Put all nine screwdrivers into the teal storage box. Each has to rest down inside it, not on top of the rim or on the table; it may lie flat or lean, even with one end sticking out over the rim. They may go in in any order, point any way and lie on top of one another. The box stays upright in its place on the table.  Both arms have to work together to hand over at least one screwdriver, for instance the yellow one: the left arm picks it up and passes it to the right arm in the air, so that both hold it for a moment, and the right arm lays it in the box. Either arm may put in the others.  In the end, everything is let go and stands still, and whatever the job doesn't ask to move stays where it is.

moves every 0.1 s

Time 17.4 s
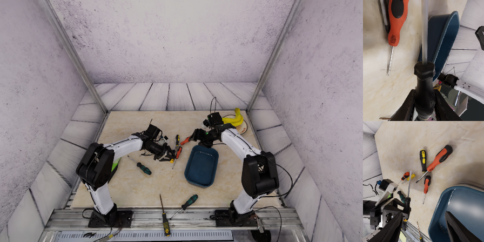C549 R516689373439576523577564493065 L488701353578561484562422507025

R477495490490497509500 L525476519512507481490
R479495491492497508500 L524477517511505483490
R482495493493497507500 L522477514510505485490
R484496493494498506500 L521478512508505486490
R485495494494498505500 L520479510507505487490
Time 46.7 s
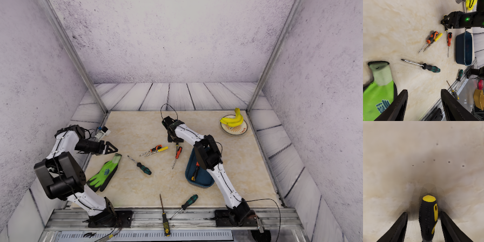C549 R490724401503593536600498499050 L406688358563574523577442475051

R503501505
R503501505
R503502505
R503502504
R501502502
hold
R498501499
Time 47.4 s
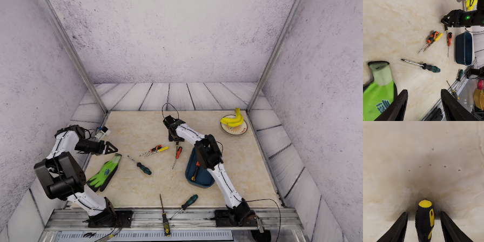C549 R491724402502593537600499497050 L406688358563574523577442475051

R498501498
R498501498
hold
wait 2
R499500499500500500460
R500500499500500500460
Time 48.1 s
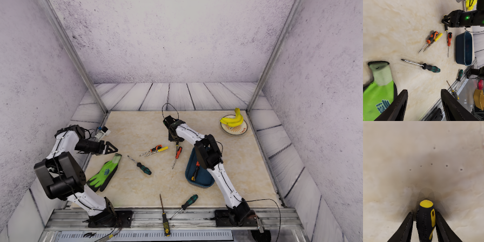C549 R491724402502593536600499497029 L406688358563574523577442475051

R501500499500500500468
R500500500500500501476
R499500500500500501476
R499500499500500500476
R500482498
R502464497
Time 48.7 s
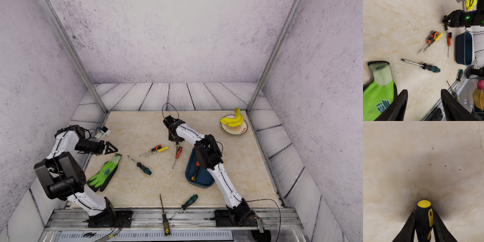C549 R491724402502593536600499497024 L406688358563574523577442475051

R515449487499502499490
R527437478500505498490
R536440470500506497490
R540446468502507497490
R541458471502508496490
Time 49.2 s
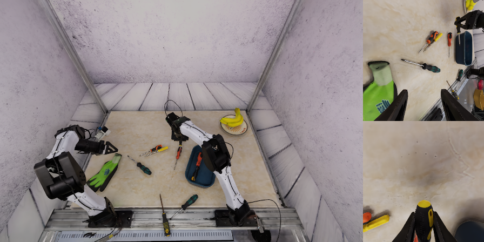C549 R499709392504595532600497495024 L406688358563574523577442475051

R533473481502507496490
R533477484503508495490
R536476481503508495490
R542472475503509494490
R534470484505508496490
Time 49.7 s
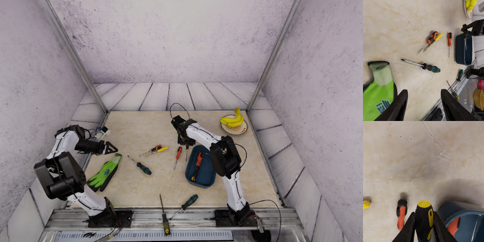C549 R509707383510595528599493491024 L406688358563574523577442475051

R534469484506508496490
R537473481505508495490
R543475474503509493490
R534476482504508494490
R535475482504508494490
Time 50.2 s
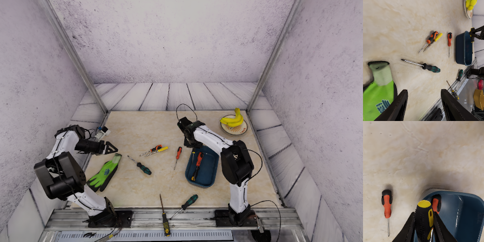C549 R519700374514594530598491483024 L406688358563574523577442475051

R538477477504507494490
R545478471503508493490
R537478479503507494490
R535487481504507494490
R537500478503507493490
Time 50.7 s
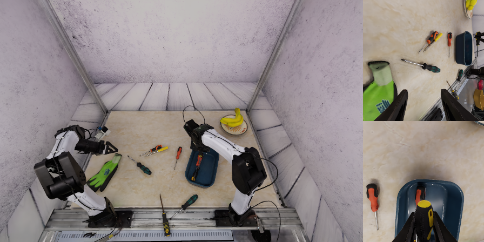C549 R530698366519594529597488478024 L406688358563574523577442475051

R541508473502508493490
R532514483504507494490
R520520496506506496490
R512526503507504497490
R509520505506504497490
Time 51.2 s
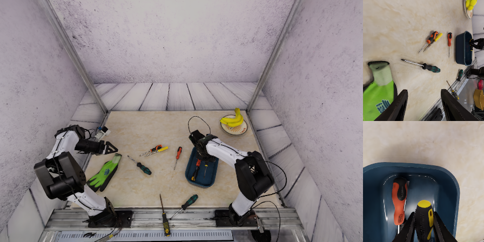C549 R538709358523594526595483474024 L406688358563574523577442475051

R507518507506504497490
R506517509505503497490
R507517507504503496490
R508515505503503496490
R508511505503503496490
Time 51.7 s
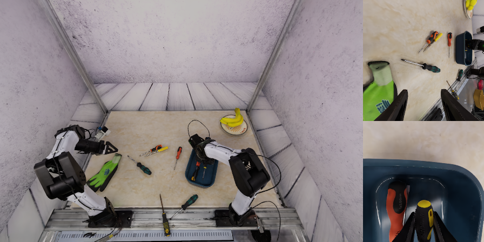C549 R537717359523593527595484474024 L406688358563574523577442475051

R508508504503503496490
R509506504503503496490
R509506502503503496490
R510507501502503495490
R510507501502503495490
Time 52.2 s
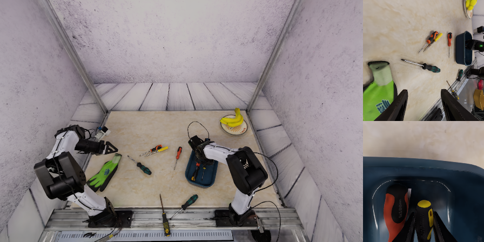C549 R536721360522593528595486473024 L406688358563574523577442475051

R510504501502502495490
R510501501502502495490
R510498501502502495490
R510498501502502495490
R510498500501502495490
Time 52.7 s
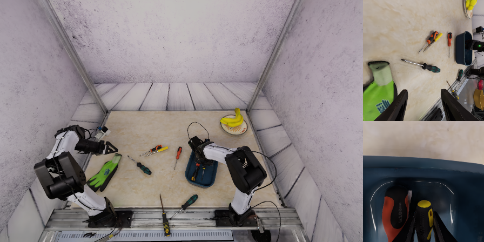C549 R536722360522593529595486473024 L406688358563574523577442475051

R511498499501502495490
R510498499501502495490
R508499499500502497490
R505499499
R503499499
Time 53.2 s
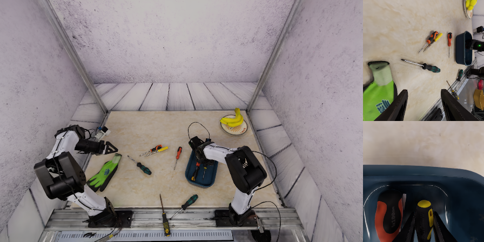C549 R539722360526592530594483471024 L406688358563574523577442475051

R501499498
hold
hold
hold
hold
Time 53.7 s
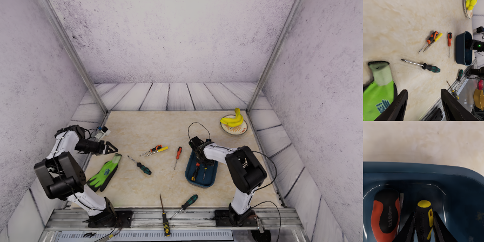C549 R539722360527592529594482471024 L406688358563574523577442475051

R498499501
R498499501
R498499501
R498499501
hold
hold
R498499501
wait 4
R499499501501500500514
R499499501501500500514
R499499501501500500513
hold
hold
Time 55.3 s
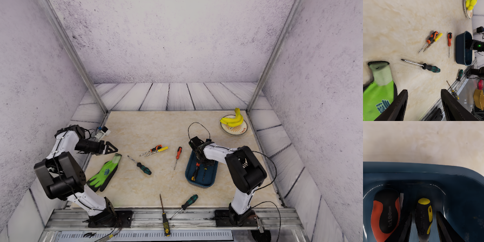C549 R539722360527592529594482470037 L406688358563574523577442475051

hold
R500484501
R500468501
R495449502500500501500
R492439502
R479447502496501503500
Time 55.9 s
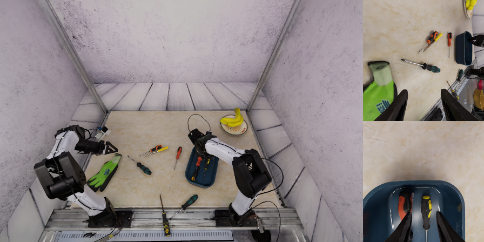C549 R536705365524591534594487469037 L406688358563574523577442475051

R467461499492501504500
R461483497489501504510
R459504497487502504510
R464516495487502503505
R463516497488502504500
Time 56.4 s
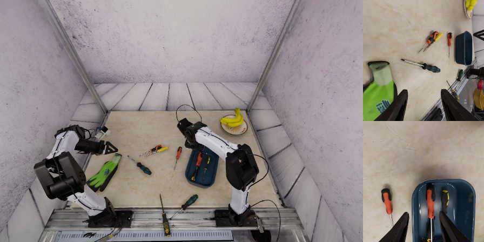C549 R520696370518594530594493468047 L406688358563574523577442475051

R460513501490502505500
R460511503492502506500
R459516503492502506500
R462519501491502505500
R464520501491502504500
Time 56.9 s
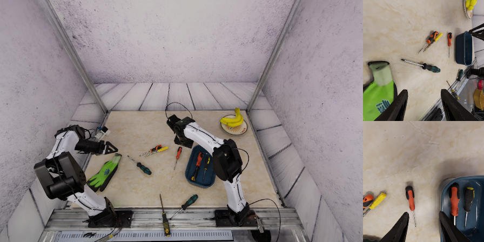C549 R504698375510596526594500466047 L406688358563574523577442475051

R474519497492501502500
R482522494493501501500
R488524493493500500500
R489526495494500500500
R488525496495500500500
